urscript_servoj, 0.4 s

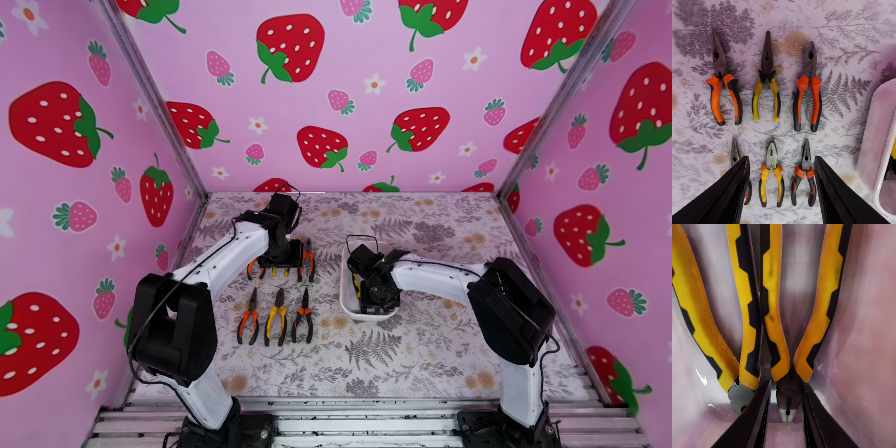R joints 44 117 78 -45 8 46, 305 -52 16, 18 -2 -98, -7 -100 1, 34. L joints -17 102 80 -52 -5 -16, 376 204 120, 26 0 -97, -1 -100 0, 65. Camera -49 63 797, 64 0 -77, -1 -100 -1
servoj([0.7599, 2.0474, 1.3599, -0.7926, 0.1416, 0.8034]) # right
rq_move(162) # right
servoj([-0.3001, 1.7747, 1.3965, -0.9108, -0.0829, -0.2827]) # left
rq_move(77) # left

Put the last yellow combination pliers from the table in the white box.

servoj([0.7539, 1.9810, 1.5583, -1.1022, 0.1269, 0.8235]) # right
rq_move(158) # right
rq_move(75) # left
